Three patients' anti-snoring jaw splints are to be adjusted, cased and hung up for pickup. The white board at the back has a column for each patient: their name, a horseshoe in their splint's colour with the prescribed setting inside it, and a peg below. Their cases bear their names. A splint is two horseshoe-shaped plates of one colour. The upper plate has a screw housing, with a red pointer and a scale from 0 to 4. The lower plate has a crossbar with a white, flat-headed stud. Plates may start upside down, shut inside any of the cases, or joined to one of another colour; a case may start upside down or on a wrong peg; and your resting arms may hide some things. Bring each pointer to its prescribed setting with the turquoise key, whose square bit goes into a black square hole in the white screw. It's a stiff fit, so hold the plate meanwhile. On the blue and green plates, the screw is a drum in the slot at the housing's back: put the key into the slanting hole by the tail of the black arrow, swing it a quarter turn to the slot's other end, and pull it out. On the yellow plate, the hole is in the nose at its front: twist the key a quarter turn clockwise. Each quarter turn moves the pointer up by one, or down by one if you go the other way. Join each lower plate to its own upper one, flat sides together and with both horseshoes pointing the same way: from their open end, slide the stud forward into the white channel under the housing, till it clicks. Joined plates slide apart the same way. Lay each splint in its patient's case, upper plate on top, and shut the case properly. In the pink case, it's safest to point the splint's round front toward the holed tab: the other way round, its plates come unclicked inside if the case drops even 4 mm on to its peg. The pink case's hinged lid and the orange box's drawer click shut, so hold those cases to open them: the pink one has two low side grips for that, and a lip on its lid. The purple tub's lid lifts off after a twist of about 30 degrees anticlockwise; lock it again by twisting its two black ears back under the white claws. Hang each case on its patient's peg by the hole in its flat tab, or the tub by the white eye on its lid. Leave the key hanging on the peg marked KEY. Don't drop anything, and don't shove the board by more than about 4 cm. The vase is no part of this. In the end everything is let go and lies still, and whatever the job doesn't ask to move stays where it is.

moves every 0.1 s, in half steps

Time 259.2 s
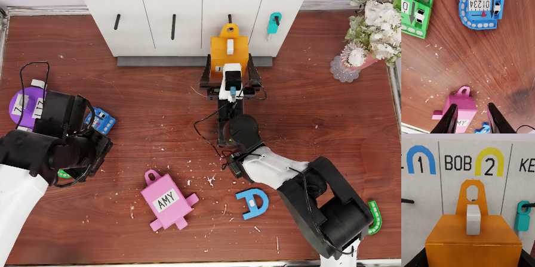C576 R517667336497485599600497502082 L448682281517597519551475582035

R499522506
R501510504
hold
hold
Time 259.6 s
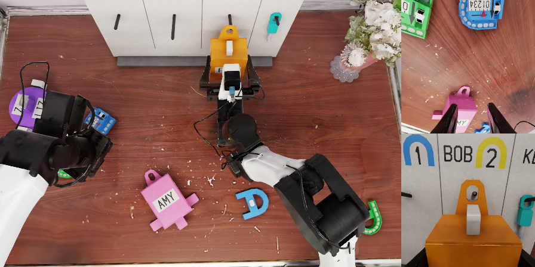C576 R517670336497487599600497502082 L448682281517597519551475582035

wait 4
R500500500
R501502502
R502502507
R503504511
R503508513498500500490
R500512515
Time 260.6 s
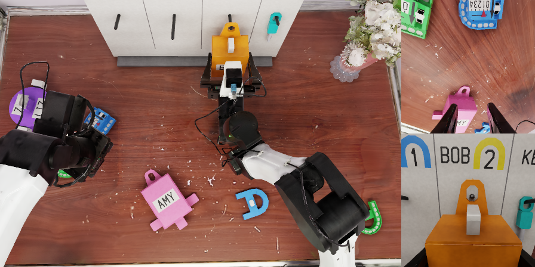C576 R518669338498486599600498502082 L448682281517597519551475582035

R498514514
R498518516
R497520518
R498518514
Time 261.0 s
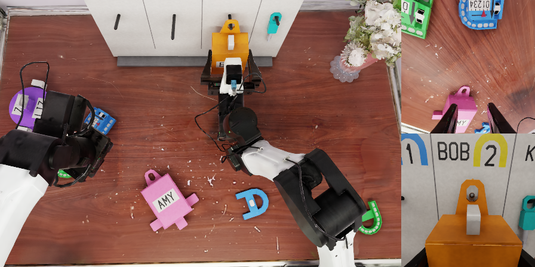C576 R518670340498486599600498502082 L448682281517597519551475582035

R498516514
R497514514
R497512514
R498516514
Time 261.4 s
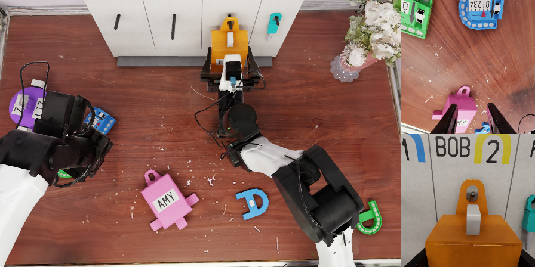C576 R518671342498486599600498502082 L448682281517597519551475582035

R498516516
R498516516
R498516516
R498516516
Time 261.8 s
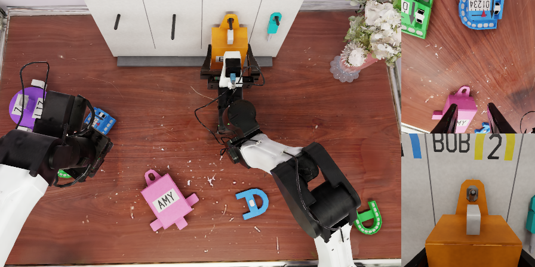C576 R518672345498486599600498502082 L448682281517597519551475582035

R498516516
R498518516
R500518516
R498516514
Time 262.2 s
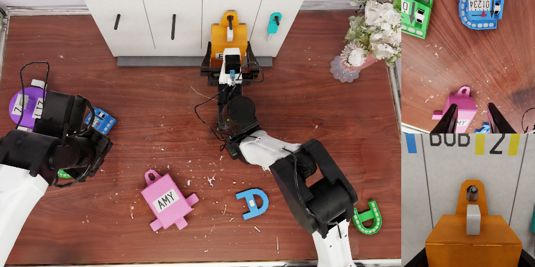C576 R518673347498486599600498502082 L448682281517597519551475582035

R499516512
R498514510
R497512505
R497510503
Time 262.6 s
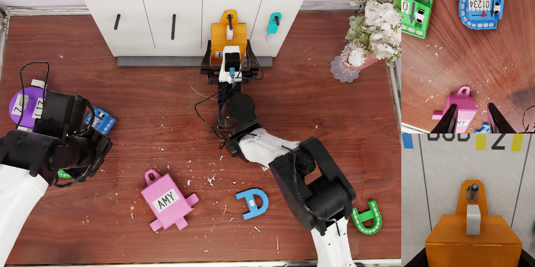C576 R518674348498486599600498502082 L448682281517597519551475582035

R500510502
R500508502
R500508502
R500508502
R500508502
R500504500
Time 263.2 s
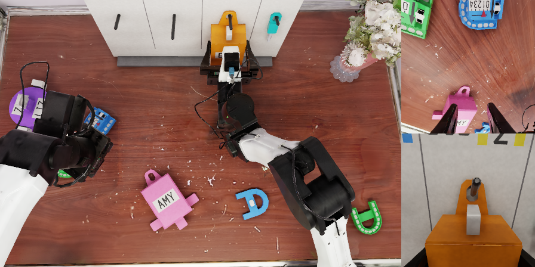C576 R518675349497487599600497502082 L448682281517597519551475582035

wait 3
R500500500
R500502500
R500506500
R500510500
R500512500
R500512500
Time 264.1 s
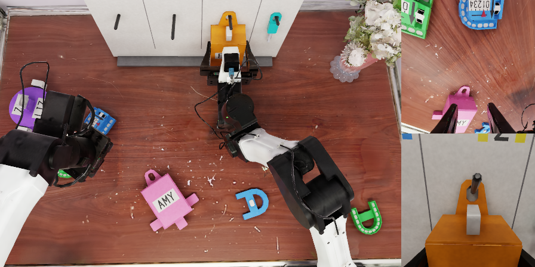C576 R518676349497487599600497502082 L448682281517597519551475582035

R500508500
R500506500
R502504500
R502504500
R500504500
hold
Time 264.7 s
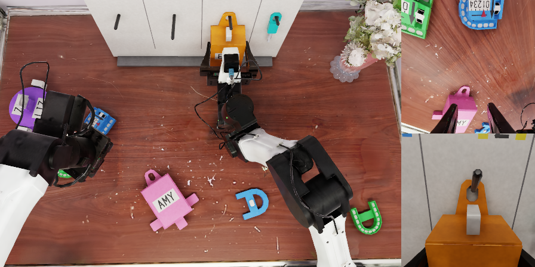C576 R518677349497487599600498502082 L448682281517597519551475582035

hold
hold
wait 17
R500502498500500500514
R502502499500500500514
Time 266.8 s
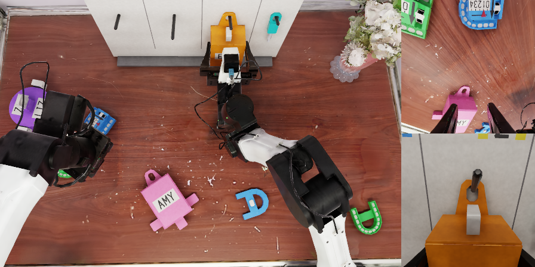C576 R518676349497487599600498502088 L448682281517597519551475582035

R500502498500500500513
R500506500
R500508500
R500508500
R500508500
R500506500
R500506498
R501506496
R502510478
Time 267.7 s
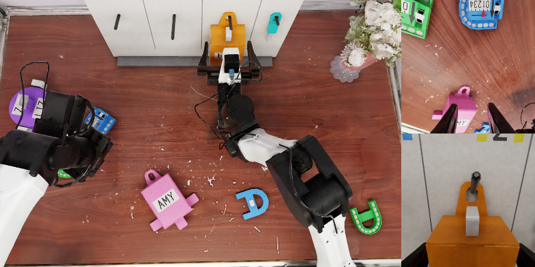C576 R518676349497486599600498502095 L448682281517597519551475582035

R502512459
R503512433497498495500
R499492415501498496500
R493474405497486479500
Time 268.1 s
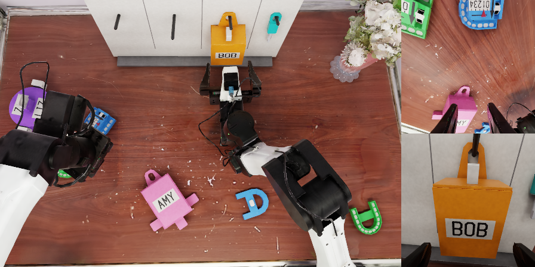C576 R519687341496495600600493504095 L448682281517597519551475582035

R490456409495476462500
R486456416487462439500
R477476420475448419500
R470506416464434408500
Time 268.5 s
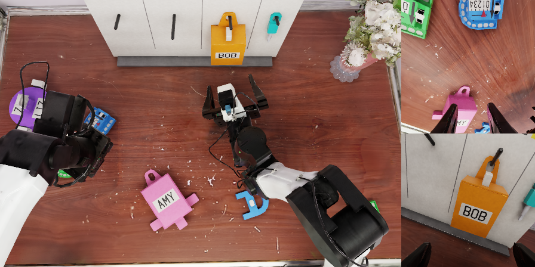C576 R518682325479508598591466522095 L448682281517597519551475582035

R467532409457424402500
R470556399451414403500
R473576388444406405500
R474584376439398414500
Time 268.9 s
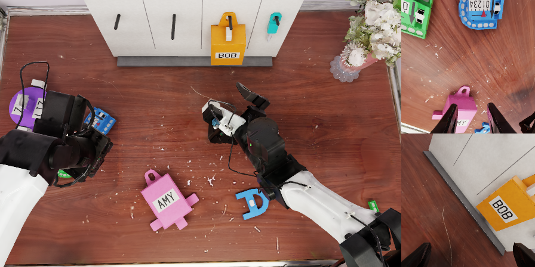C576 R515684315459536584561443555095 L448682281517597519551475582035

R474574367436390426500
R477564354433384446460
R481558340427380461460
R483560324422380482468
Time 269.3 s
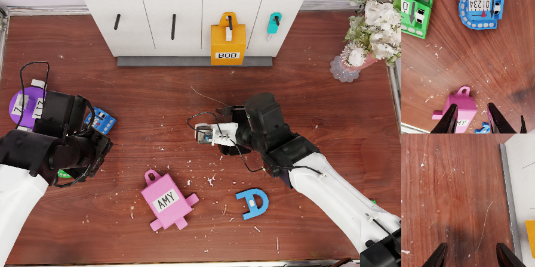C576 R510692301442572537500455589053 L448682281517597519551475582035

R484566310414382499489
R488560297409392524494
R486540296408404547500
R476518318420430556500
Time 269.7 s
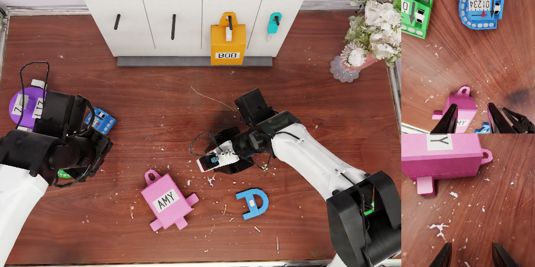C576 R508707278435572474455491589045 L448682281517597519551475582035

R467498345434452557500
R466478392456474544500
R468472424472486530500
R479472451479494517500
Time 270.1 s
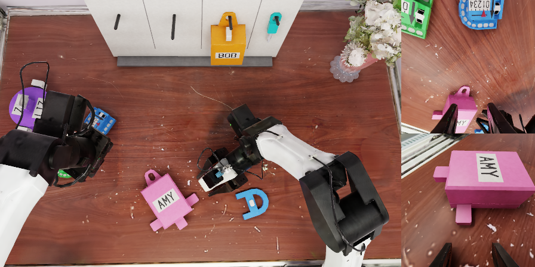C576 R504709265430553453443497582045 L448682281517597519551475582035

R489474468482498512500
R496478476485500509500
R498480475486500507500
R500482475486500505500
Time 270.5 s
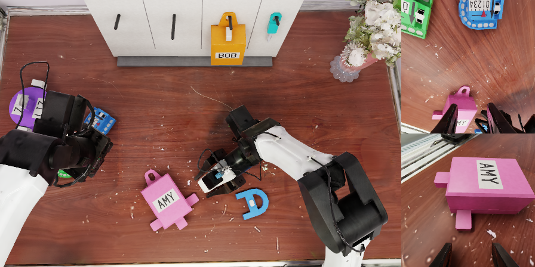C576 R503708264428551452443496582045 L448682281517597519551475582035

R500482475484500504500
R501482480487500503500
R500484484491498502500
R501490488494498500500
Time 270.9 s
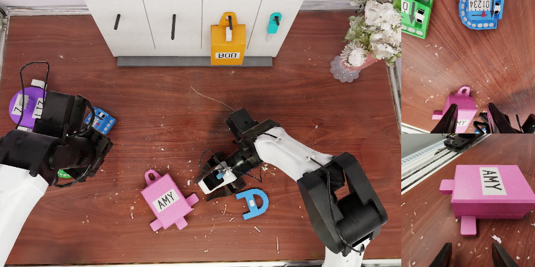C576 R503707262427547450443499582045 L448682281517597519551475582035

R501492494
R500496498
hold
R499498504
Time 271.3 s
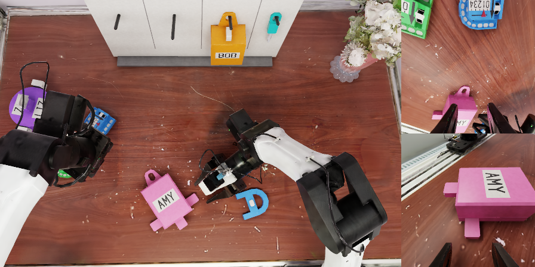C576 R503706261428546448442501582045 L448682281517597519551475582035

R499498504
R499498504
R499498504
R499498504
R499498504
R499498504
R499498504
R499498504
R499498504
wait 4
R500504500
R499504498
R495508495
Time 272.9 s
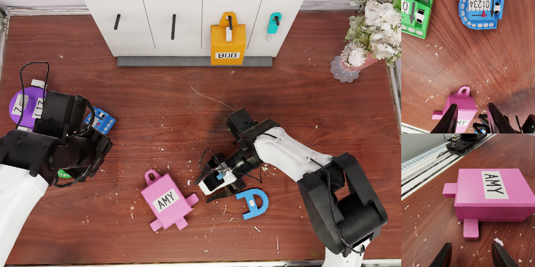C576 R503706261428546449442500582045 L448682281517597519551475582035

R490512491
R486516484
R485520480498500500500
R490518483
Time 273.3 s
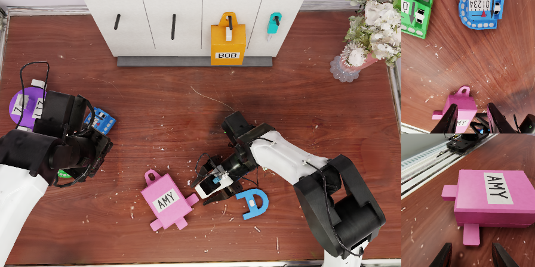C576 R501707260428546448441499581045 L448682281517597519551475582035

R488516489
R488516489
R487518484
R493516486
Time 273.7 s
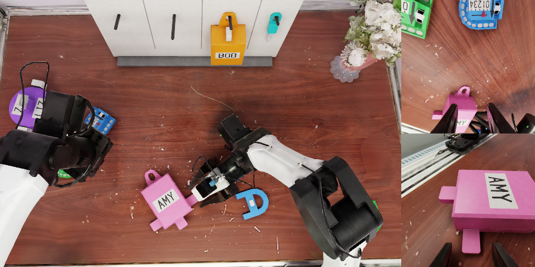C576 R499709259428547449441498581045 L448682281517597519551475582035

R493514488
R490514489
R491514487
R493512488
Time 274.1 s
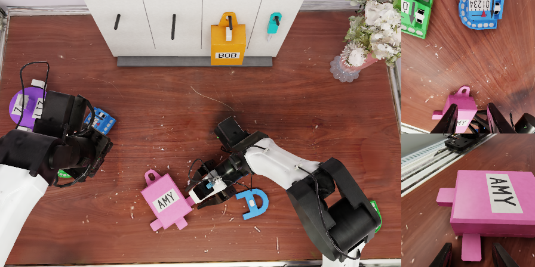C576 R498710257428547449441498581045 L448682281517597519551475582035

R496510491
R498510493
R500510492
R500508492
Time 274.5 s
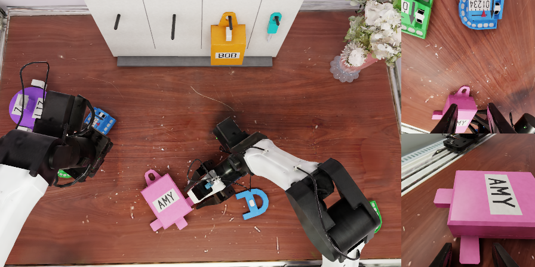C576 R497710257428547449442498581045 L448682281517597519551475582035

R502508490
R502508490
R502506492496500499460
R499504496498500501460
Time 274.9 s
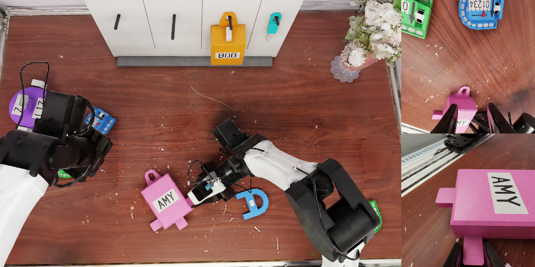C576 R497711257428547449442499581023 L448682281517597519551475582035

R499502498498500501476
R500502498498498501479
R500502498500498502479
R500502498500498502479
hold
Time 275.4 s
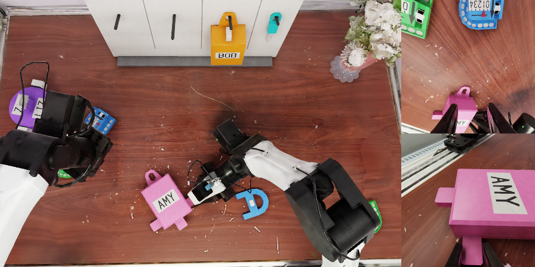C576 R497711257428547449442499581022 L448682281517597519551475582035

hold
hold
hold
hold
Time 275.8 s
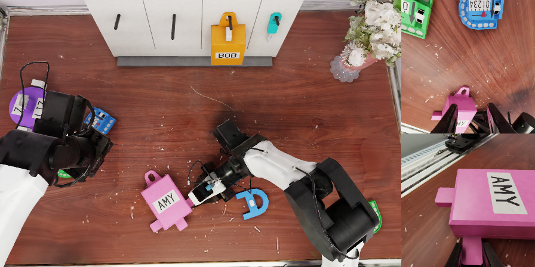C576 R497711256428546448441498581022 L448682281517597519551475582035

hold
hold
hold
R498502508499504498490 L511500488496502507510
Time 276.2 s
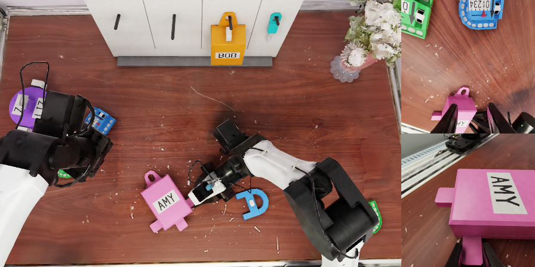C576 R497711256428545448441499581022 L448682281517597519551475582038

R497500514500506498490 L522500477494506517510
R490500531500514498490 L550498449493516544506
R484500547500520498490 L572496428495522567500
R479500559502524499490 L584500414514530584500
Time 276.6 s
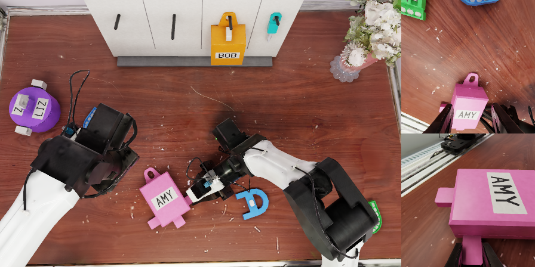C576 R496711258426545450444500583022 L462682272501599515567488574045

R477502566502526499490 L574506412534530593500
R482504562504524499490 L558520418561532586500
R484504554504520499490 L553530431579534572500
R490504539505516497490 L550540441578528551500
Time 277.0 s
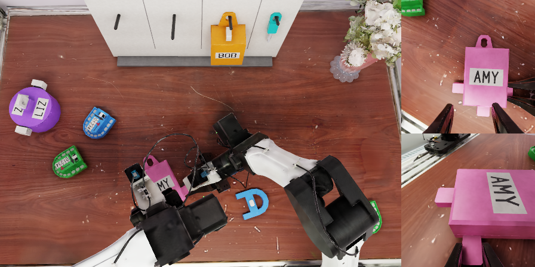C576 R493711264422544456452501588022 L478688253472587540586505550045

R495504530505512497490 L564544452571522530500
R498504524505508497490 L555542477553510511500
R499504520505508497490 L541542494536502503500
R499504518505506497490 L515528514523496498500
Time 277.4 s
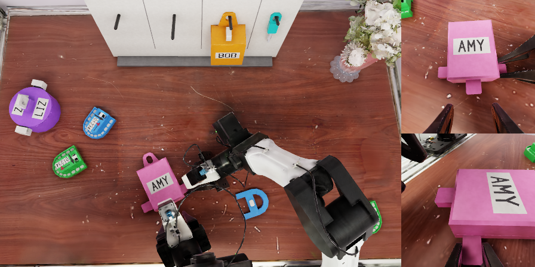C576 R493710265421544458453501588022 L487697246470574560590502543045

R499504518505506497490 L498518524516496500500
R502504515503506497490 L492508523512498501500
R501504513503504497490 L489502518509500504500
R502504509 L490498514509500506500
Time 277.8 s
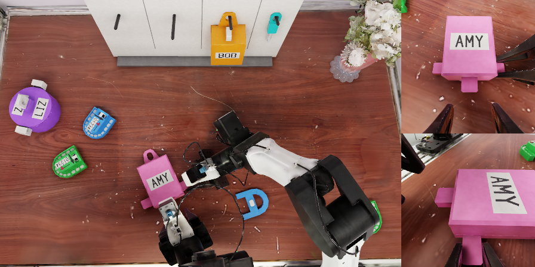C576 R493711267420545460455500589022 L488699247471573561590498544045

R501504504 L489498512508502508500
L487498511508502508500
L487498511508502508500
L487498509506500508500
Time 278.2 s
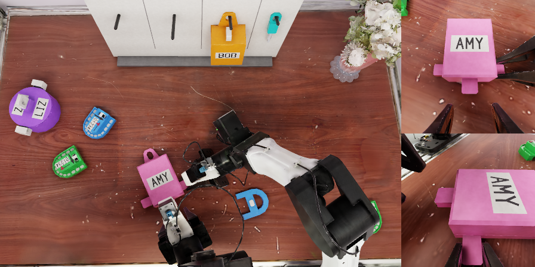C576 R493711267420545460455500589022 L488698248470572563590498544045

L492500506503500505500
L493500504
L496500501
L496500499
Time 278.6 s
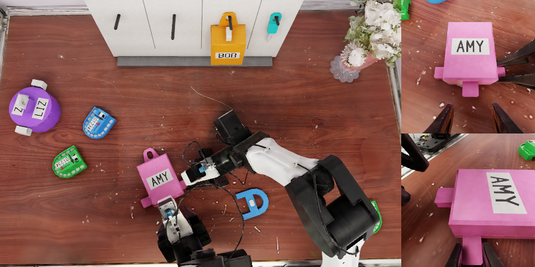C576 R493711267420546460455500589022 L487699249469570564590499544045

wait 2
L498502500
L496504501500500502500
L495508505
L496514509499500504500
L496520516
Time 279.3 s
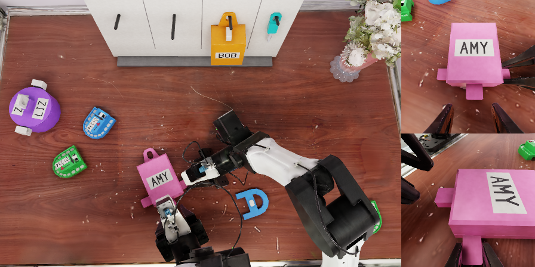C576 R493711267420546460455500589022 L485699249468570564589501545045

L499526520500502502500
L502520515
L507518514
L509516515
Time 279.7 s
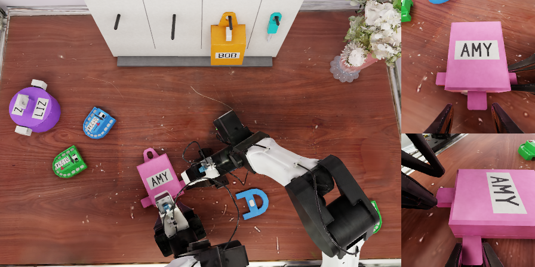C576 R493711267420546460455499589022 L484702251466570563589503545045

L506518516502504499500
L507514512
L509514513
L507512512
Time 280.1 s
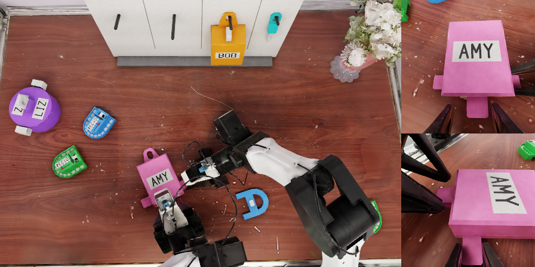C576 R493711267420546460455499589022 L483705253466569564589503545045

L507510512
L508510510
L510508509
L508508508
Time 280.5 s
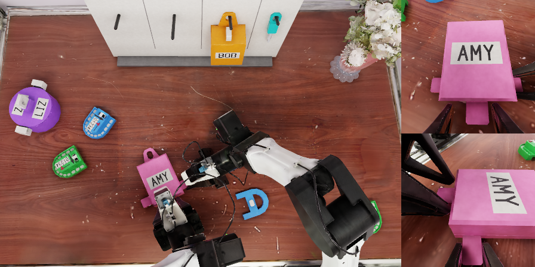C576 R493711267420546460455499589022 L483706254466569564589503545045

L509506506
L509504504
L509504504
L509504504
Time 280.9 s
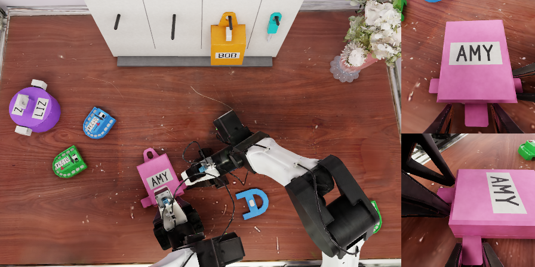C576 R493711267420546460455499589022 L483706255466569564590503544045

L507502504
L504502501500500498460
L502500500500500500460
L500500500500500500475
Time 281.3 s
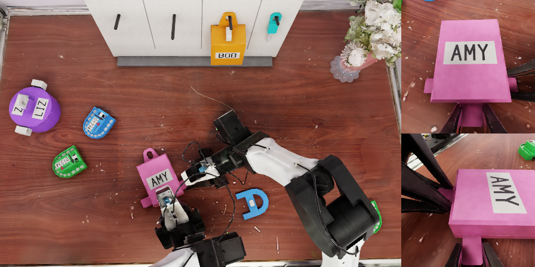C576 R493711267420546460455499589022 L484706255468569565590501544024

L496500499498500501477
L496500499498500501477
L496500499498500501477
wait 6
L498498500
hold
L498492501500500502490
L499488504502500500490
L499484506
L498478508
L497468512491500494490
L497458514482500489490
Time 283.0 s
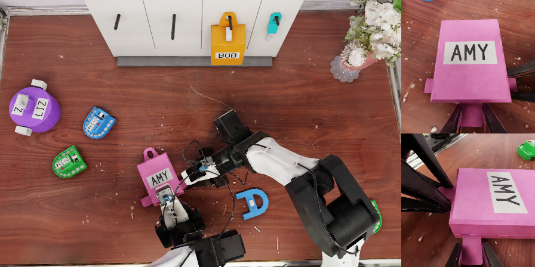C576 R493711268420546461456499590022 L484705256469572562590501543023

R501500496 L495454511472500487490
R501500494 L496456509470498486490
R501500494 L497468505480498491490
R501500494 L496480501487498495490
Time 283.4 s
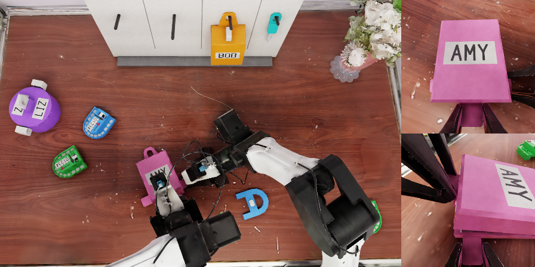C576 R493711268420546461456499590022 L483701257474582551590502544023

R501500494 L496490499494498499490
R501500494 L497494497
R501500496 L497494497
R501500496 L497494497
R501500496 L497494497
R501500496 L497494497
R501500496 L497494497
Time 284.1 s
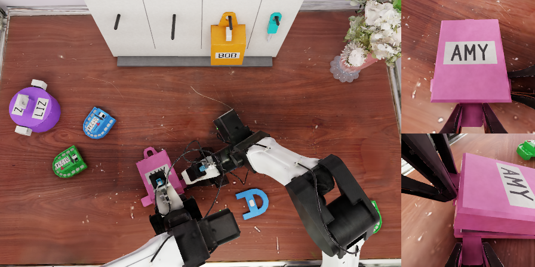C576 R493711268420546461456499590022 L483700257474583550590502544023

R501500496 L497496497
R501500496 L497496497
L497496497
L497496497
L497496497
L497498497
L497498497
L497498497
L497498497
L497498497
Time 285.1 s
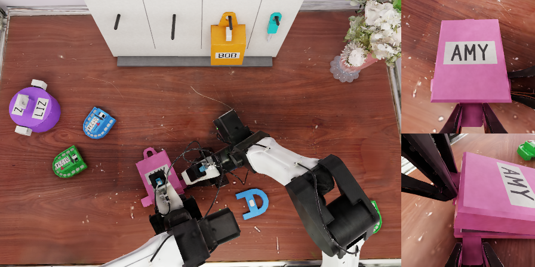C576 R493711268420546461455499589022 L483700257474584549590502544023

hold
hold
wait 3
L497498503500500502508
L497496503
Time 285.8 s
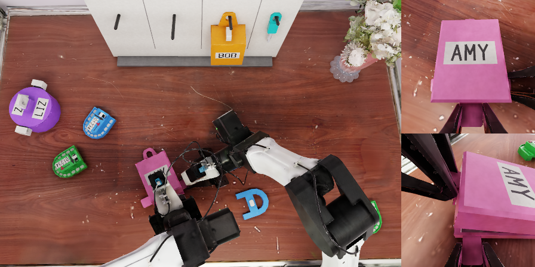C576 R493711267420546460455499589022 L483700257474584548589502545024

L494482509496502499500
L492470516492502498500
L486450531487502495500
L481438543483502494500
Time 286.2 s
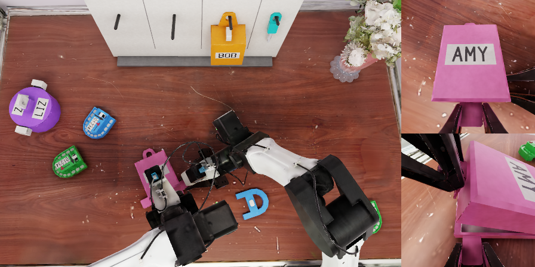C576 R492711267420545460455499589022 L482695259476587544589501545024

L476438554481502493500
L474444560480504491500
L474454563480504491500
L472460569482504491500
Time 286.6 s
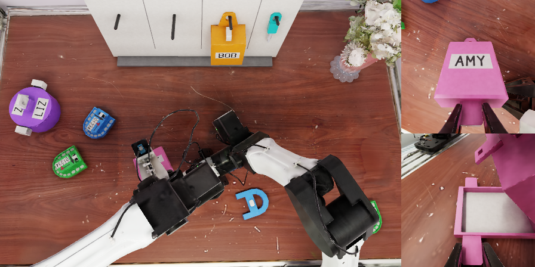C576 R492711267420545460455499589022 L478686267481593533589502546024

L471470575482504491500
L470478577481504493500
L472490577481506493500
L475498574485506494500
